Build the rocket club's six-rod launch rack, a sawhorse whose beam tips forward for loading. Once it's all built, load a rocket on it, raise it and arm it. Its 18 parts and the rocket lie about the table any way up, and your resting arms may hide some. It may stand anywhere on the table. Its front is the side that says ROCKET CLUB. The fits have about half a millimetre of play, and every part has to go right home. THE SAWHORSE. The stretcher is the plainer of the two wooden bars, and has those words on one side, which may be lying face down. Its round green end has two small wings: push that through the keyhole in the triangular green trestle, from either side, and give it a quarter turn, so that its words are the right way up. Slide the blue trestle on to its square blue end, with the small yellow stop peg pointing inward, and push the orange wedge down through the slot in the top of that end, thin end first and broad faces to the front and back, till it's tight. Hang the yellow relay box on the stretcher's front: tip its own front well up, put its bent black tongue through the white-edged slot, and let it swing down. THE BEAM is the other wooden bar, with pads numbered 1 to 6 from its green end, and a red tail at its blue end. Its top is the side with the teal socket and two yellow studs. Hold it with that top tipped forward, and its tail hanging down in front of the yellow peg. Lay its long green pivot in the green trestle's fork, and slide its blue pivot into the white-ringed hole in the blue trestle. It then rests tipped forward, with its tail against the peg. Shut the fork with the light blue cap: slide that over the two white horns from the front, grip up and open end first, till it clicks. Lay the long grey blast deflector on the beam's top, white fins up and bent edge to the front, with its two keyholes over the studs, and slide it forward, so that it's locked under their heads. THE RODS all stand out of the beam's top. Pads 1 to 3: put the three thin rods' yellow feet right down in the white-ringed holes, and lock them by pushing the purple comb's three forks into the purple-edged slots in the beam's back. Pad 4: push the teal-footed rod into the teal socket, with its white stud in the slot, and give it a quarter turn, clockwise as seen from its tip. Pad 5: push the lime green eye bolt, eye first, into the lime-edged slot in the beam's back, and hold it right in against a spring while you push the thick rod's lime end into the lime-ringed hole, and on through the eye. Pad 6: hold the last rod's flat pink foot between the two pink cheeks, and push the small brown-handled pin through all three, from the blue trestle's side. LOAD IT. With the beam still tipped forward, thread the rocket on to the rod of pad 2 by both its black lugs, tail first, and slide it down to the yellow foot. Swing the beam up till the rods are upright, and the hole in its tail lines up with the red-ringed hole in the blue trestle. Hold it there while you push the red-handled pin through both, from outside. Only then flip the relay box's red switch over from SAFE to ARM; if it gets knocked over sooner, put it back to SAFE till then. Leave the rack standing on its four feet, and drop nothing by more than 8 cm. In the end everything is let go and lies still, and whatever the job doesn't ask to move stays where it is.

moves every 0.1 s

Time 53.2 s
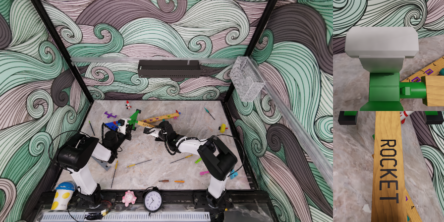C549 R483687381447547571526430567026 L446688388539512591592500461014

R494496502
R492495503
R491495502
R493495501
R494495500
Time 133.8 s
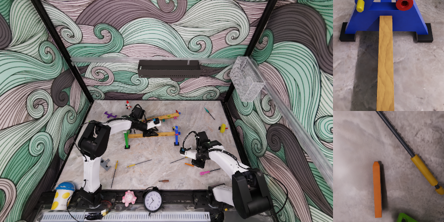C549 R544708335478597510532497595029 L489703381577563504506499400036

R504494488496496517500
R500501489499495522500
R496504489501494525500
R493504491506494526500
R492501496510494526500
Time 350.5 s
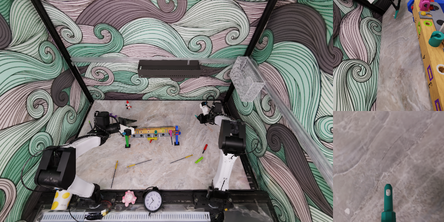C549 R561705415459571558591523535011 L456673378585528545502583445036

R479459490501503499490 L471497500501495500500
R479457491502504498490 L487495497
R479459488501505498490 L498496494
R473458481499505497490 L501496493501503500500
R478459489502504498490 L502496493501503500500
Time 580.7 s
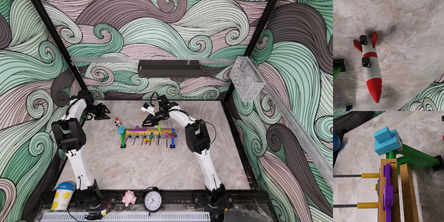C549 R465682385412542477500547588035 L404690408545584529480478595044

L504502489475480494500
L505503487480485496500
L505503487485491497500
L505503487489495498500
L504502490492498499500
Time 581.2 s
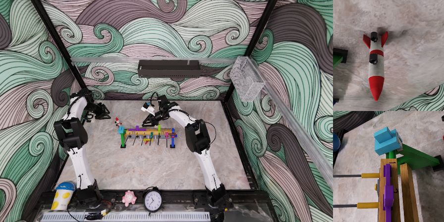C549 R465682385412542477500547588035 L404690407545586523463494593044

L504503491494499499500
L504503492494500499500
L504503493495500499500
L503502495497500500500
L501501497
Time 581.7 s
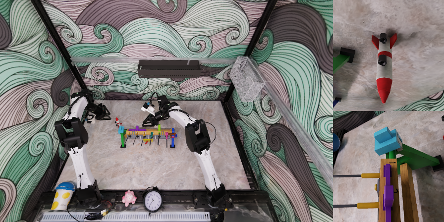C549 R465682385412542477500547588035 L405691405545587520462499592044

hold
hold
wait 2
L509510501500493500500
L516519502499487500500
L516514504501488501500
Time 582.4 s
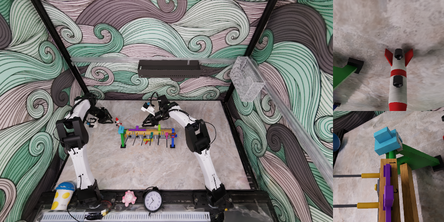C549 R465682385412542477500547588035 L409699402545588514457507590044

L509495513507491502500
L499481518511494502500
L498485516510496502500
L502495514507498501500
L502498510506499501500
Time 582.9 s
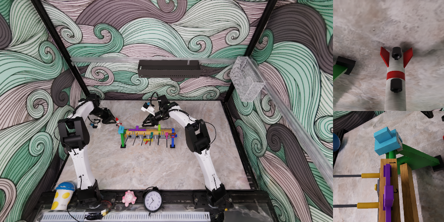C549 R465682385412542477500547588035 L411701405543588520452503587044

L504501510505499501500
L506504509504500501500
L506505509504500501500
L504503508504500500500
L503505507503499500500
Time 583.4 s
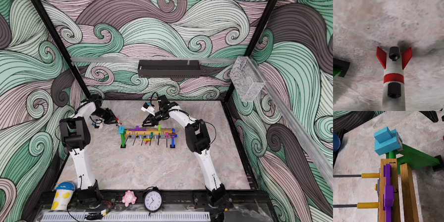C549 R465682385412542477500547588035 L413703406542588522452502587044

L502506507
L503507508
L505508507
L505510507
L504510506
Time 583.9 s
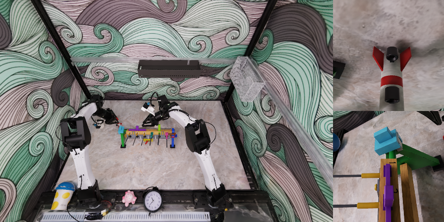C549 R465682385412542477500547588035 L414704407542588523451500587044

L502508505
L500506505
L500505504
L500505503
L500505503
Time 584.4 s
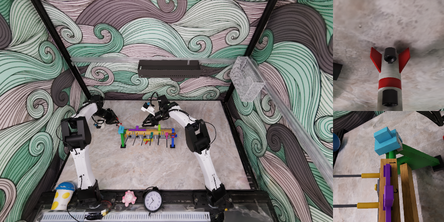C549 R465682385412542477500547588035 L414705408542588524451500587044

L500505503
L500504502
hold
hold
hold
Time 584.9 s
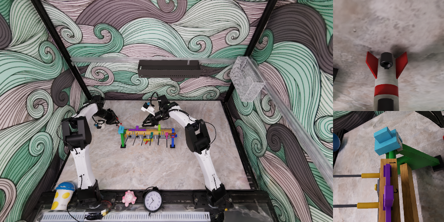C549 R465682385412542477500547588035 L414706408542588524451499587044

L500499500500501500460
L500499499500501500460
L500499499500500500477
L501499499500500500482
L501499499500501500482
L500499499500501500482
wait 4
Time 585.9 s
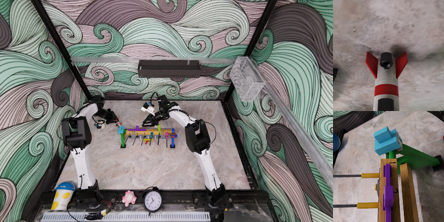C549 R465682385412542477500547588035 L414706408542588524451499587019

R499488491500502500500
R497476483501504499500
R495462475502506499500
R493450481506506501500
R495443482508507503500
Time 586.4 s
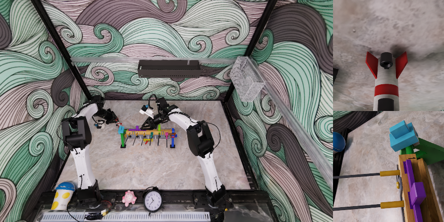C549 R464678377413544478504551586035 L414706408542588524452499587019

R499447483507510503500
R502454479504511502500
R500461485504509502500
R501459484505510504500
R504459481505511505500
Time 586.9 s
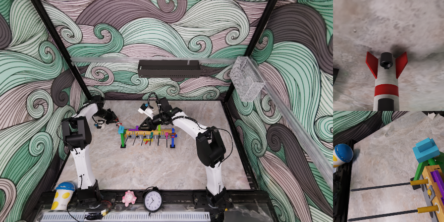C549 R464667369411543486510549587035 L414706408542588524452499587019

R508458474504513505500
R504458482505510506500
R505457482505511508500
R508461481504512509500
R513465473502513509500
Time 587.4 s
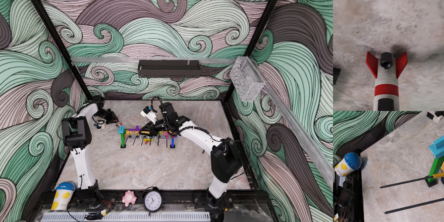C549 R469658355408540496519552583035 L414706408542588523452500587019

R509464481504511509500
R510461482504511512500
R513464480503512513500
R518468473500513513500
R513467480502510512500
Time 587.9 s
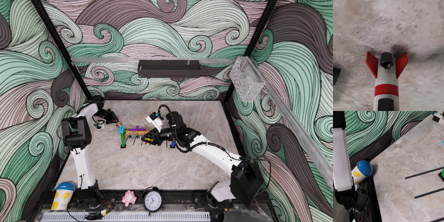C549 R474653344406533504523555580035 L414706408542588523452500587019

R513465481501510515500
R515471479498511516500
R515478477497510514500
R510471473495509514500
R505466471493510514500
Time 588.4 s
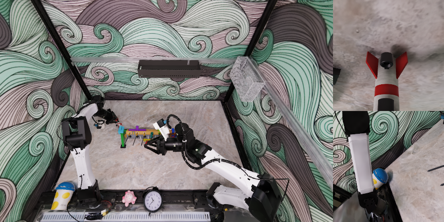C549 R479647330403521510521564574035 L414706408542588523452500587019

R503473480494508510500
R497476481490508506500
R491478482486508503500
R491481485488507502500
R490479482488506500500
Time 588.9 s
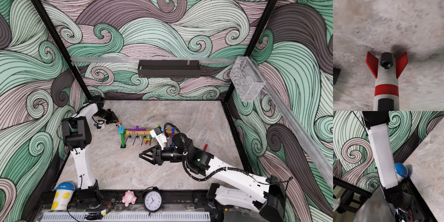C549 R476644318403521508521575562035 L414706408542588523452500587019

R489481481487507498500
R484490483487507498500
R483501491487508498500
R485517512491510499500
R486522524495511502500
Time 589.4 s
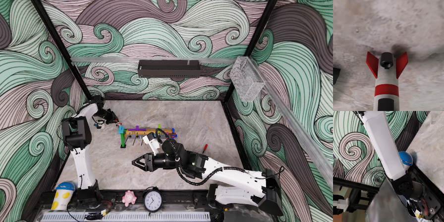C549 R469648311405529506529583549035 L414706408542588523452500587019

R490516525499509505500
R495515527502508509500
R500511530505508512500
R502512531506507513500
R500503524506505512500
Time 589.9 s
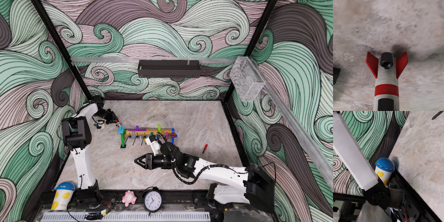C549 R469665319406531514534584543035 L414706408542588523452500587019

R503500521507504513500
R508500520509504515500
R513509522509504514500
R510504518508504512500
R513499514510503513500
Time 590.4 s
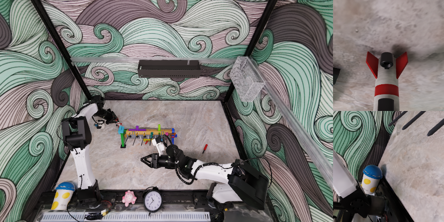C549 R473677326405526519532585543035 L414706408542588524452500587019

R519495512512503514500
R526503513512504514500
R520498512511503512500
R508485508511502511500
R500472505511500511500
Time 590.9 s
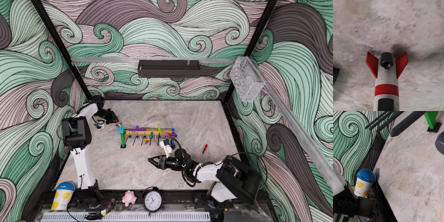C549 R481684329405519523528585545035 L414706408542588524452500587019

R498472504510500509500
R499479503508501507500
R500482504507501506500
R500483504507502505500
R501486504505502504500
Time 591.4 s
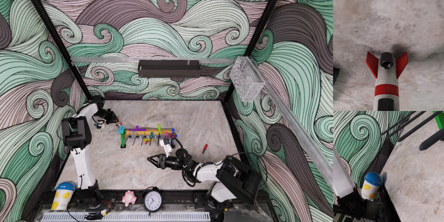C549 R480681329404514523523584549035 L414706408542588524452500587019

R501490503504501503500
R501493503502501502500
R500497502
L501485500
L501470500
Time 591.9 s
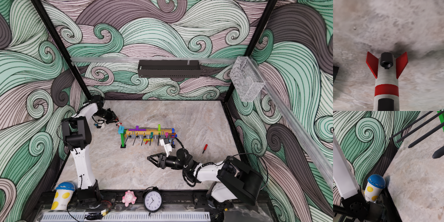C549 R480678329403511523521583552035 L414705408542588524452499587019

L501471498
L511471490501505502490
L521473481502511504490
L530466477506516507490
L535460476509520509490
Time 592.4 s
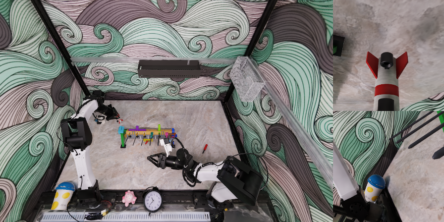C549 R480678329403511523521583552035 L420694408542587525460492591019

L524470479507515507490
L520475479507515508490
L520480475507516508490
L514486478505513507490
L519479477507515508490
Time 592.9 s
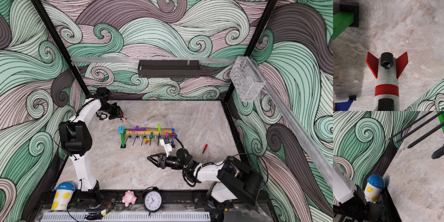C549 R480678329403511523522583551035 L429685403541587526478482596019

L522475476509517509490
L516481479507513507490
L517478476509515508490
L517478474509516509490
L520477469511519510490
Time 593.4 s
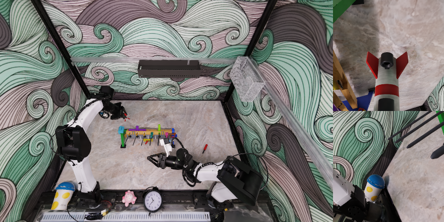C549 R480679329403511523522583551035 L438676396539588528500470595019

L524473467513521510490
L522474465513522510490
L518475466514522510490
L515478466513521510490
L515480464513521511490
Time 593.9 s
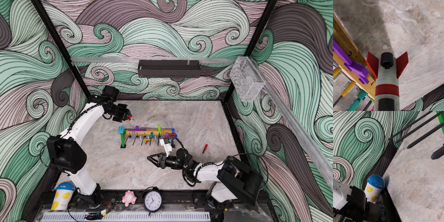C549 R480679329403511523522583551035 L449665384540586531528456585019

L514481464514521511490
L513482463514521511490
L510483464514521511490
L508483465515521510490
L506485464515521510490
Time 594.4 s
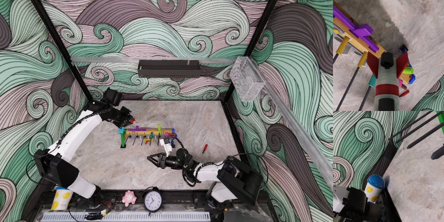C549 R480679329403511523522583551035 L457657370542584535554446565019

L506487464515521510490
L505487464516520510490
L504488465516520510490
L501490465516520510490
L500490466517520510490
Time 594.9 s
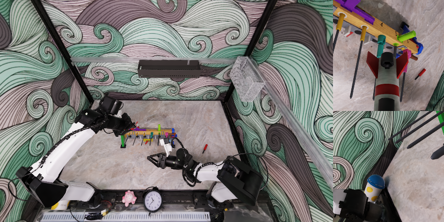C549 R480679329403511523522583551035 L461650357545581538571442541019

L498492467517520510490
L497493468517519510490
L496496479513513508490
L495499482512512508490
L495500484512511507490
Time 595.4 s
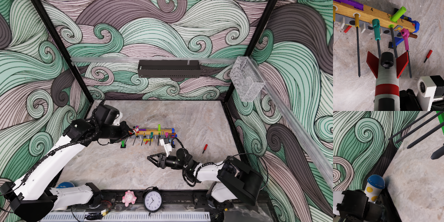C549 R480678329403511523522583551035 L462646344548577541581443514019

L496501483511512507490
L496499488510509505490
L496499491509507505490
L496502492508506505490
L496502492508506504490
